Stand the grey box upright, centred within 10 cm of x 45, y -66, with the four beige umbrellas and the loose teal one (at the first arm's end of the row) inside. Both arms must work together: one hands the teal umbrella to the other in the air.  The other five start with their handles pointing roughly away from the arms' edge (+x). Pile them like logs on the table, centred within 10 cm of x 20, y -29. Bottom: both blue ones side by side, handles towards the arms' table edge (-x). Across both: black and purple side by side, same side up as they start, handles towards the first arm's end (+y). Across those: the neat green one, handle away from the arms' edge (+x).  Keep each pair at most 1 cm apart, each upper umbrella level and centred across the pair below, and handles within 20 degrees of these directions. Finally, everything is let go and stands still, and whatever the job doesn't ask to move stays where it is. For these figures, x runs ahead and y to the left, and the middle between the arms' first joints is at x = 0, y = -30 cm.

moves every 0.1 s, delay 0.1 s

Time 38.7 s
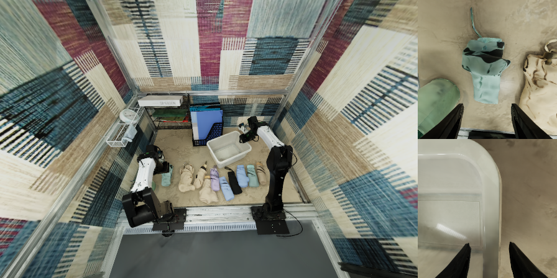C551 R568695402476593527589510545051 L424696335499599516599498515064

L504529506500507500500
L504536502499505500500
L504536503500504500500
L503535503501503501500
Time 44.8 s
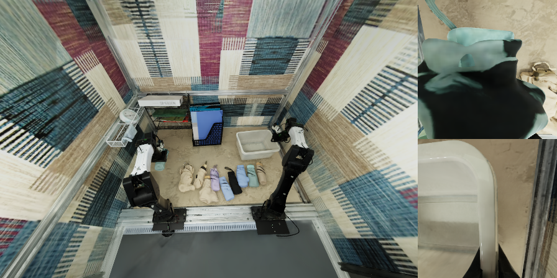C551 R628695403484592534599513510014 L421688352501598518600498504047

R521499499500507497490 L500497501
R522499499500507497490 L500498500
R521499499500507497490
R518499499500506497490
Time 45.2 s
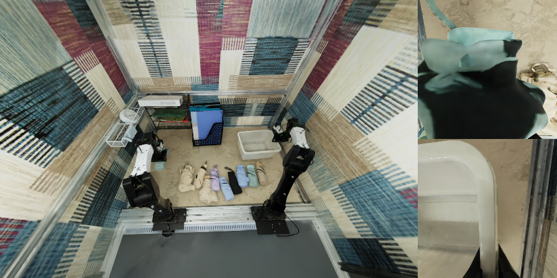C551 R630695402485592535599513508014 L421687352501598519600499504047

R515499500500505497490
R513499501500505497490
R512499501500505497490
R512499501500505497490
R512499501500505497490
R512499501500504497490
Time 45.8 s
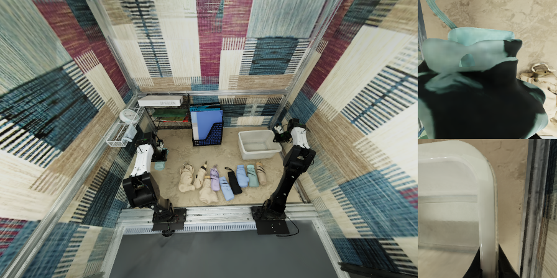C551 R632695402485593535599513506014 L421687352501598519600499504047

R510499501500503497490
R507499502500502497490
R504500501
R503500501
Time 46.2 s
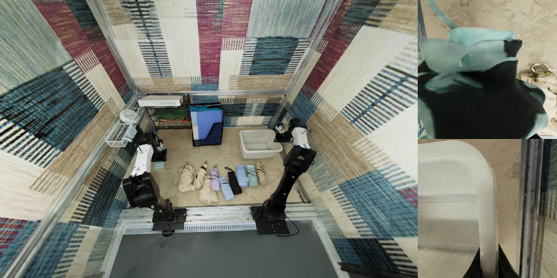C551 R634695402487593535599513503014 L421687352501598519600499504047

R503500501
R503500501
R503500501
R502500501
R502501501
R502501501
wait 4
R502501500500500499538
R502501500500500499538
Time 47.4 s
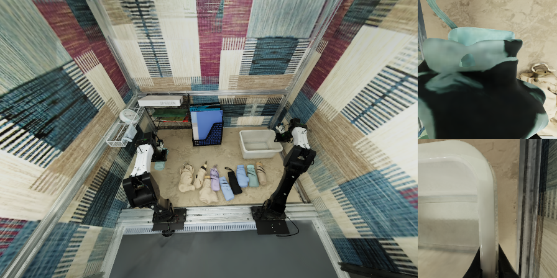C551 R635695402489593535599511502019 L421687352501598519600499504047

R496499500501499502526
R486497500502497508500
R483496500502497510500
R483496500502497510500
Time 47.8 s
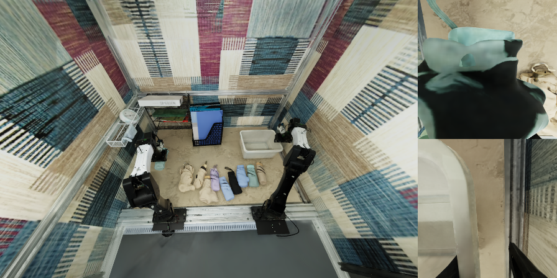C551 R639696402498594534600502500050 L421687352501598519600499504047

R483490500503497509500
R485484500503497508500
R488473500504498506500
R490463501506498505500
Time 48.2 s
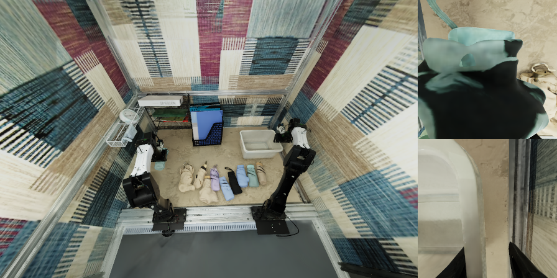C551 R638696402495594533600505501050 L421687352500598519600499504047

R490454502508498503500
R490451500509498503500
R482448496510498503500
R475443492511498503500
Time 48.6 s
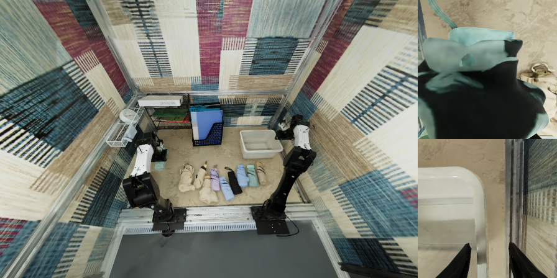C551 R638687403496593537600504501050 L421687352500598519600499504047

R462446488509498504500
R453454485507498506500
R449468486504497507500
R447482485501498508500
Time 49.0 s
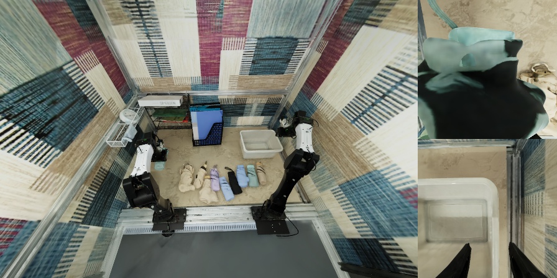C551 R631674400496590544600503503050 L421687352500598519600499504047

R449488484500499508500
R448489482501500508500
R461485488503500506500
R463484490504501506500
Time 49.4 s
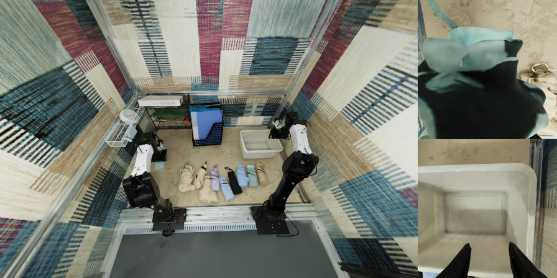C551 R616674394491592539600508505050 L421687352500598519600499504047

R462485490504501505500
R455491486503501506500
R461489489503500506500
R462488490504501506500
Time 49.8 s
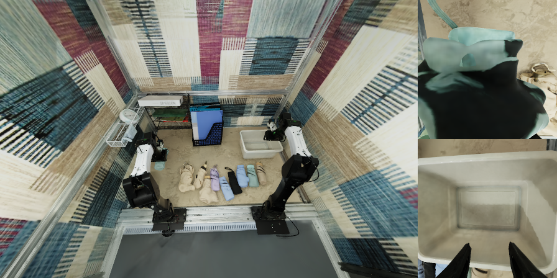C551 R605674390488592537599510506050 L421687352500598519600499504047

R462488490504502506500
R456491485502502506500
R462489489503501506500
R462489490503501506500
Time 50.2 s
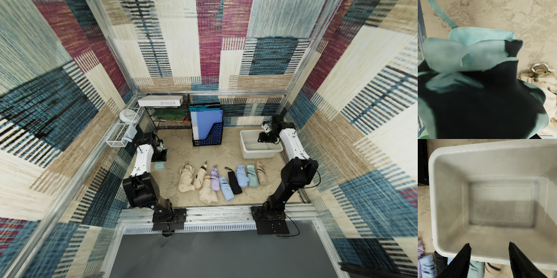C551 R594675386486592536599512506050 L421687352500598519600499504047

R462491488503502506500
R456493485502502507500
R462491488502501506500
R463490489503501507500
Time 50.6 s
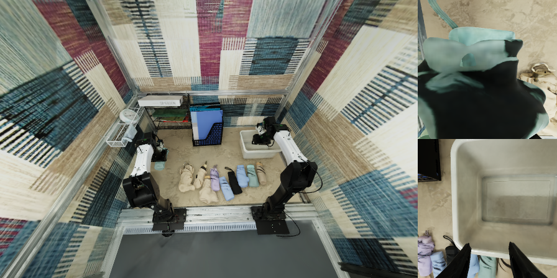C551 R582676382484592535599515507050 L421687352500598519600499504047

R462491488503502507500
R457493484502502507500
R463491487502501507500
R464491488502502507500
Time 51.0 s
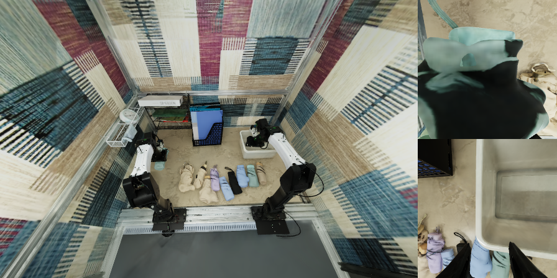C551 R571677378481592534598517508050 L421687352500598519600499504047

R462492487501502507500
R457494484501502507500
R463492486501501507500
R465493486501502507500
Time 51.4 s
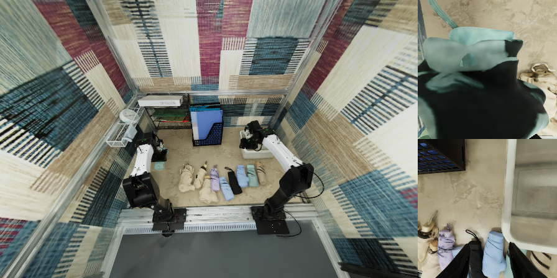C551 R559677374479592532598519508050 L421687352501598519600499504047

R464493486501503507500
R458495484501502508500
R464494486501501507500
R465495487501502508500
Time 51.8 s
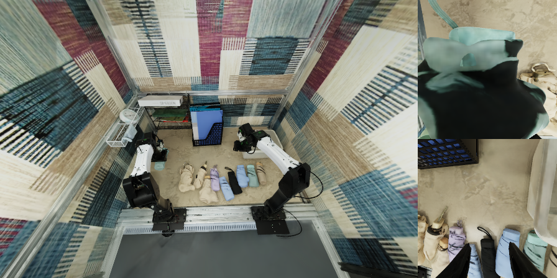C551 R548679369477592530597522509050 L421687352501598519600499504047

R464496487501503507500
R459499485500503507500
R464498487500501507500
R465500488499502507500
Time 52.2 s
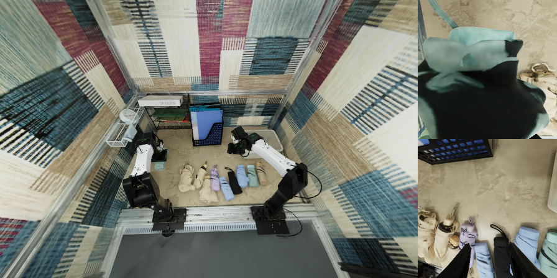C551 R537679365473591531596525509050 L421687352501598519600499504047

R464504488498502507500
R458508486497502506500
R463507487497501505500
R463506488497502506500
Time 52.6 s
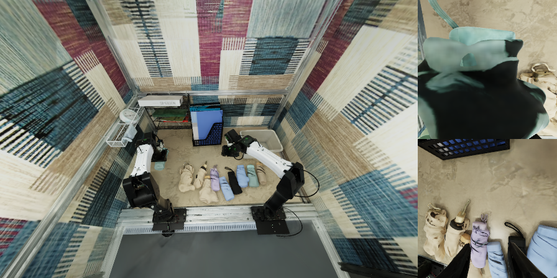C551 R527681361470591529596528509050 L421687352501598519600499504047

R462503490498503507500
R456502489499502507500
R461499491499501507500
R460498491499502507500
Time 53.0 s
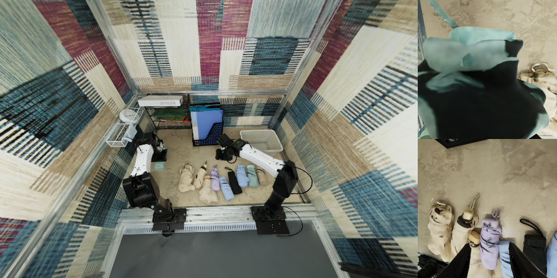C551 R517685356469591526595530508050 L421687352501598519600499504047

R459497491499502508500
R454498489499502508500
R461498489499501507500
R461499489499501507500
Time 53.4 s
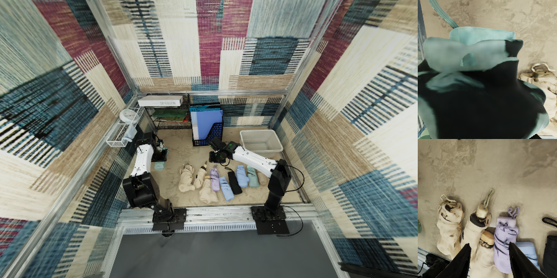C551 R505686352466591525594533508050 L421687352501598519600499504047

R460499490499502507500
R453499488498502507500
R461499489498501507500
R461499488498501507500
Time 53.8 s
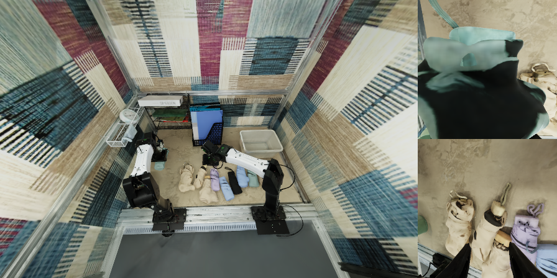C551 R494688349464590524593535508050 L421687352501598519600499504047

R461500488498501507500
R453500487498501507500
R461500486498500506500
R462501486497501506500
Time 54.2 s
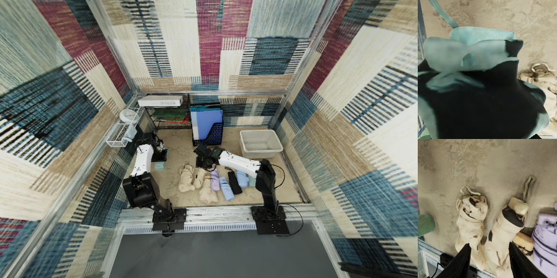C551 R483690345461589523592538508050 L421687352501598519600499504047

R461500486497501506500
R456500486497501506500
R464502485497500505500
R470503484497500504500
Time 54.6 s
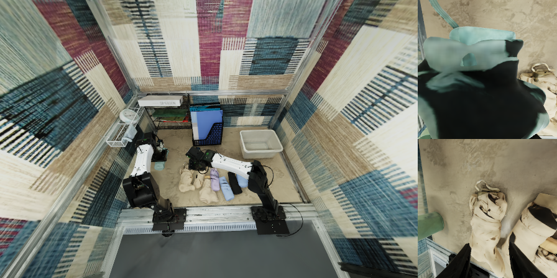C551 R471692342457588522590542508050 L421687352501598519600499504047

R475503487497501503500
R474500489497501504500
R477501489497501503500
R482502489497500502500
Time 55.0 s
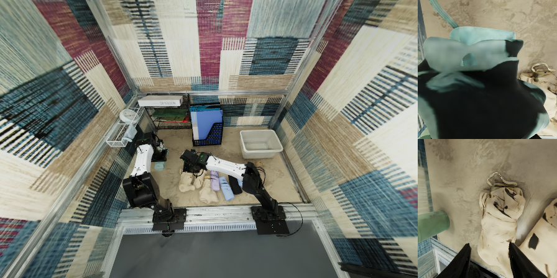C551 R464693339455587521589545508050 L421687352501598519600499504047

R485501490497500502500
R487501491497500502500
R488501491
R487501490
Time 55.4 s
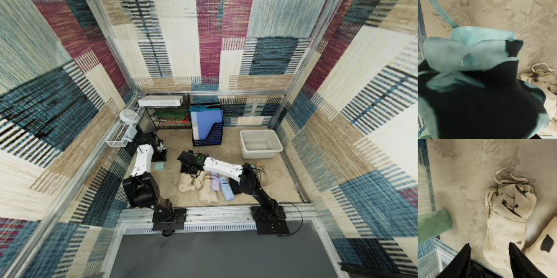C551 R460694338454586520589546507050 L421687352501598519600499504047

R487501490
R488501490
R492501492
R495501493
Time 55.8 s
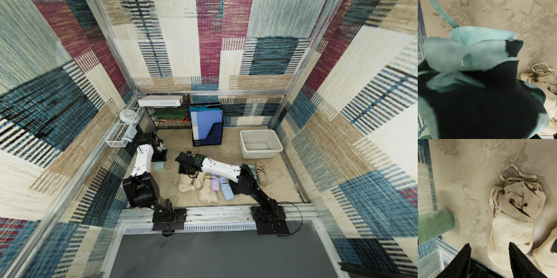C551 R457694337453586520588546507050 L421687352501598519600499504047

R496500494
R496500494
R496499494
R495499494
R496500494
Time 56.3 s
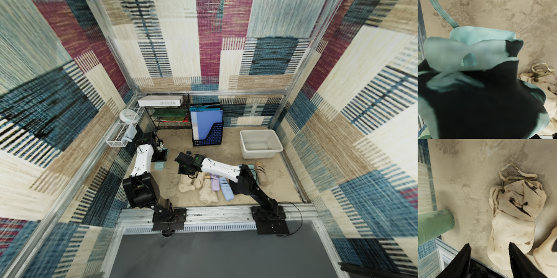C551 R457694336454586520589546506050 L421687352501598519600499504047

R497500495
R499501497
hold
hold
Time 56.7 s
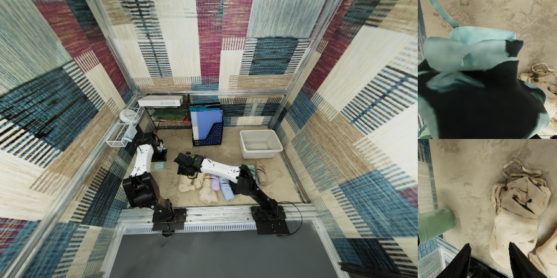C551 R456694335453586519588547506050 L421687352501598519600499504047

hold
hold
hold
hold
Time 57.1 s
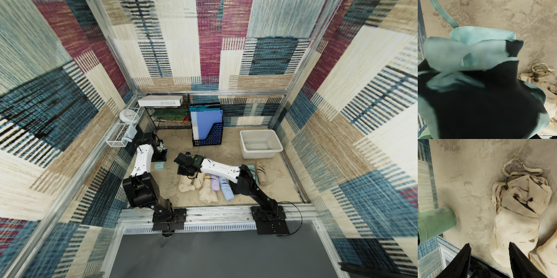C551 R456694335453586518588547506050 L421687352501598519600499504047

R503506499500499497526
R506512497499497495526
R508521496499497492513
R508526496499496491500
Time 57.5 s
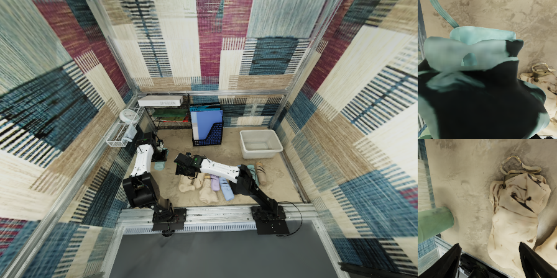C551 R457696334455588517589545506075 L421687352501598519600499504047

R507530497499496491500
R505532498499497492500
R503530499499498493500
R502526499499498494500
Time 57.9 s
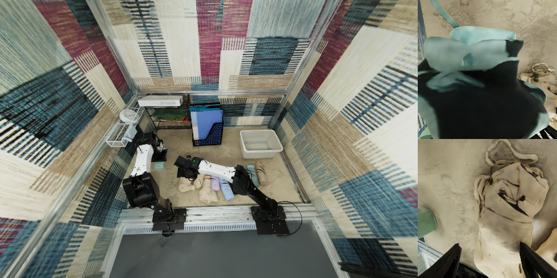C551 R458706333462592514593537507075 L421687352501598519600499504047

R501521500499498495500
R501515500500498497500
R501510500500498498500
R501508500
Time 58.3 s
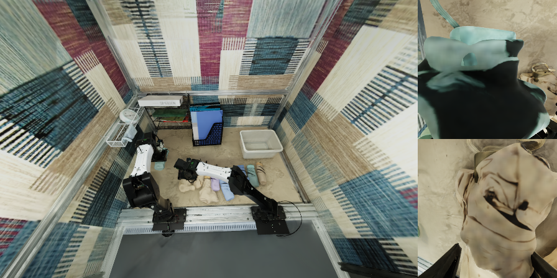C551 R459714333467594512594532507075 L421687352501598519600499504047

R501510500500499498500
R501513501500499497500
R501514500500499497500
R501511501
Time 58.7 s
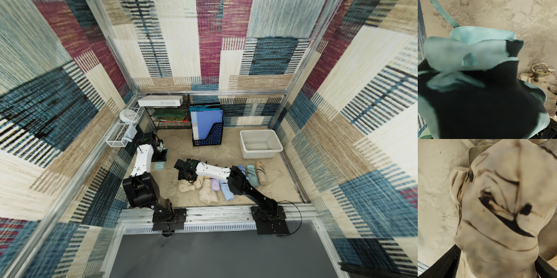C551 R459717333469594512595531507075 L421687352501598519600499504047

R501505501
hold
hold
hold
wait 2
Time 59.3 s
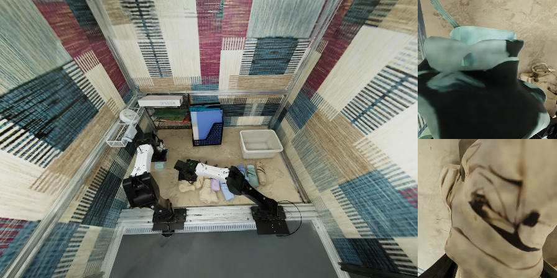C551 R459719333470595511595530507075 L421687352501598519600499504047

hold
R501502501
R502501500
R501501501
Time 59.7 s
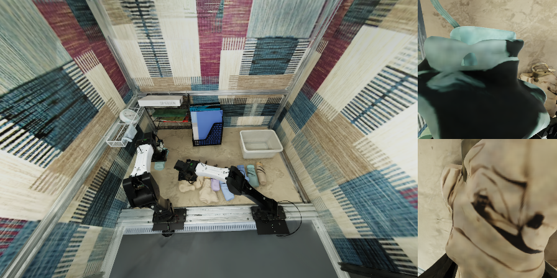C551 R459719333469594511595530508075 L421687352501598519600499504047

hold
hold
hold
R501500501500500499465
R501499501500500499465
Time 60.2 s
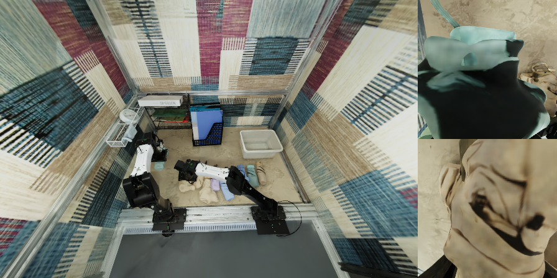C551 R459719333470595511595530508068 L421687352501598519600499504047

R501500500500500499481
R500499500500500499487
R500499500500500499488
R500499500500500499488
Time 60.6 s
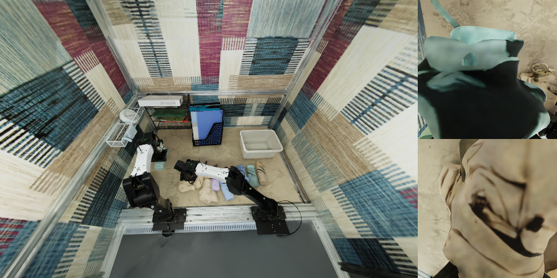C551 R459719333470595511595529508054 L421687352501598519600499504047

R500491500500500501490
R500483500501500502490
R500468500502500505490
R500453500503500507490
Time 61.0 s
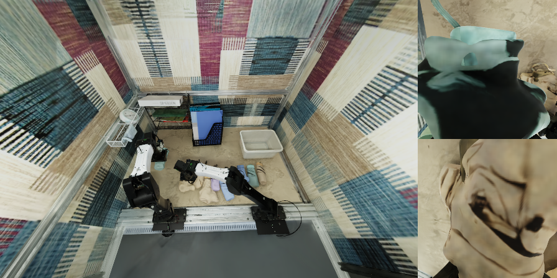C551 R459719333471595511596528508054 L421687352501598519600499504047

R502436502503501510490
R502419503504502513490
R499426504504502513490
R507426509504505512490
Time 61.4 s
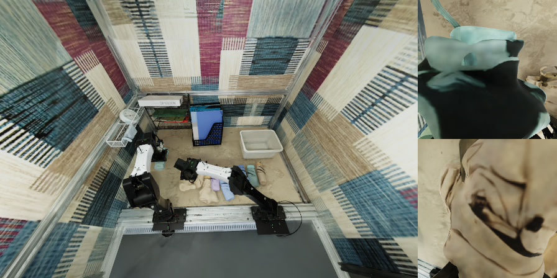C551 R461711333469594512595530508054 L421687352501598519600499504047

R518429514502508510490
R534429522500514508490
R529439520501512508490
R536439522500515507490
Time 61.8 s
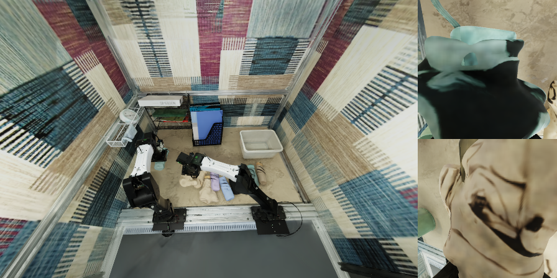C551 R466697336467593515594533502054 L421687352501598519600499504046

R541442522499516506490
R550441524498519504490
R551445523498518504490
R549449522499518504490
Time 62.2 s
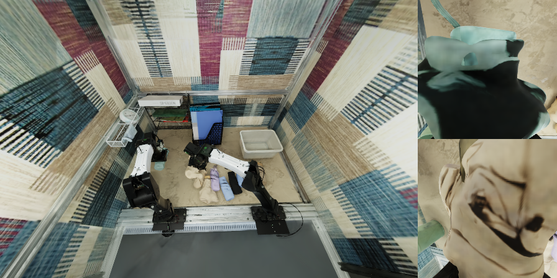C551 R479686345470594518594533486054 L421687352501598519600499504046

R543452519500516505490
R528461510501511506490
R528467511501512506490
R531471513501513505490
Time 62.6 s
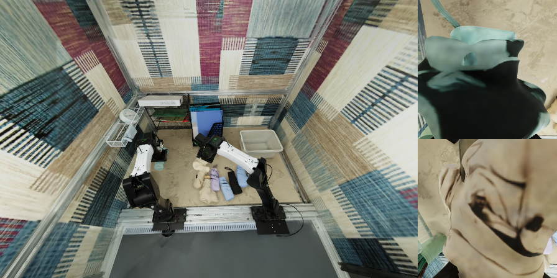C551 R492679352474595520591531471054 L421687352501598519600499504046

R539473516500515504490
R533474515501513505490
R534476515502513505490
R534478514502513504490
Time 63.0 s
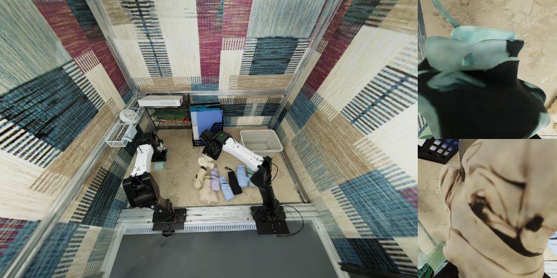C551 R503678358478595521587528459054 L421687352501598519600499504046

R537479516502514504490
R529479513503512505490
R533479515503513504490
R534479515503514504490
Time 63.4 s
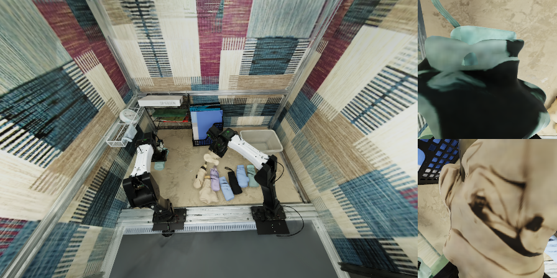C551 R513678363483596521582526449054 L421687352501598519600499504046

R538479518504515504490
R532480513504513504490
R534481514504513504490
R534481515504513504490
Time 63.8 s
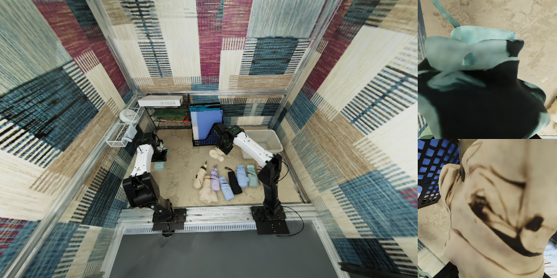C551 R524678369487597522574524438054 L421687352501598519600499504046

R538481517504515503490
R531481514505513503490
R533481513505513503490
R535481513505513503490
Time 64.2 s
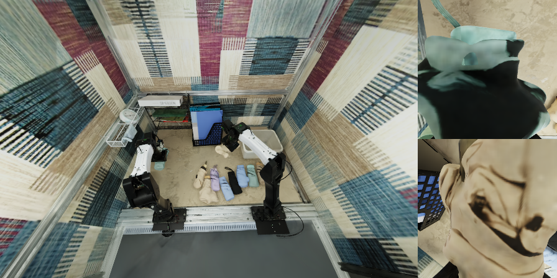C551 R535678375491597523566523429054 L421687352501598519600499504046

R539481516506515503490
R532481514506513503490
R533482514506513502490
R533481515507513502490
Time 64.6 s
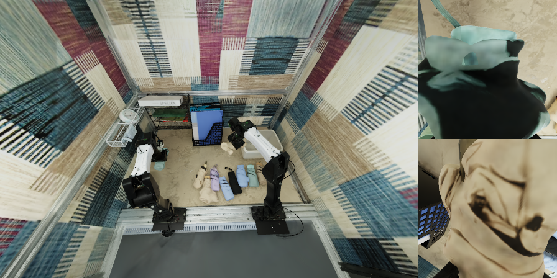C551 R546679380495597524556523421054 L421687352501598519600499504046

R537482517507515502490
R531482515507513502490
R533482517507513502490
R533483519508513502490
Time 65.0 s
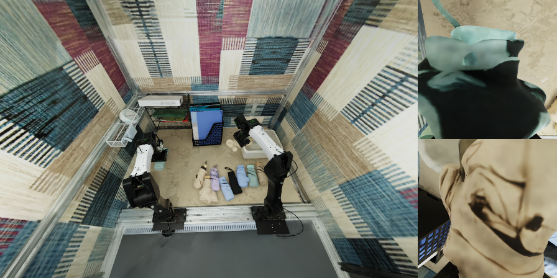C551 R557678385499597525546523414054 L421687352501598519600499504046

R536483522508515502490
R529485520508513502490
R530487522508513501490
R531491523507513501490
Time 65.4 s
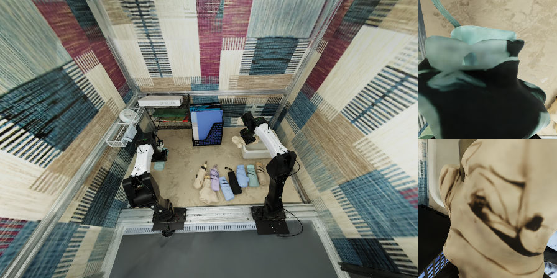C551 R568677389502596528535525410054 L421687352500598519600499504046

R536492526507515501490
R530492522507513501490
R532492522507513500490
R532492523507513500490
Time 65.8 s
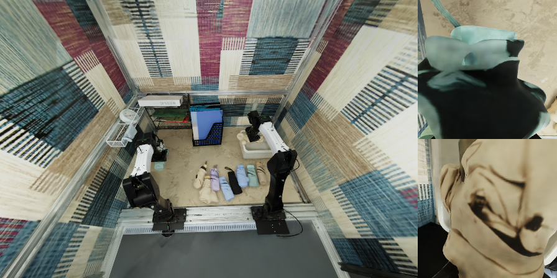C551 R579678395507596529523527406054 L421687352500598519600499504046

R536492527508515500490
R528493519507512500490
R528502516505511500490
R525509517503510500490
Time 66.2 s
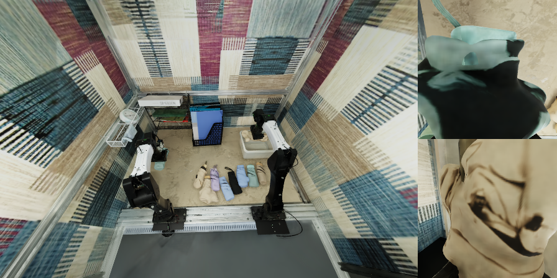C551 R589679401511595530512529405054 L421687352500598519600499504046

R522511518503508500490
R518522517501506500490
R515525514500505500490
R511527512500503500490
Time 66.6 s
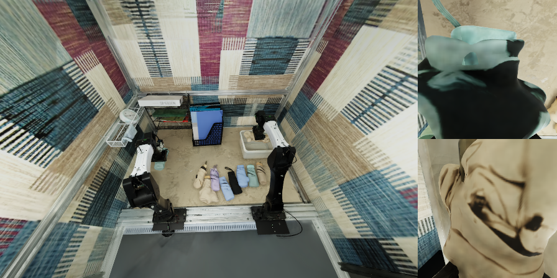C551 R595686404513596526506525403054 L421687352500598519600499504046

R509534510498502500490
R509540509497502500490
R508536509498502500490
R507535510499501500490
